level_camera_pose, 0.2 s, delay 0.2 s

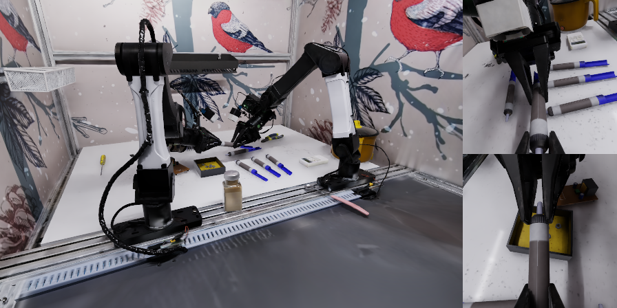R 13 304 876, -70 57 -43, -52 0 86, 18. L -53 280 835, 82 30 49, 44 22 -87, 18. Camera 390, 0 37 93, 100 0 0
R503576469430557457448500586018 L487570459582530549544522413018

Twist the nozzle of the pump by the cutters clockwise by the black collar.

R503576469430556456447500585000 L487570459582530549544522413040
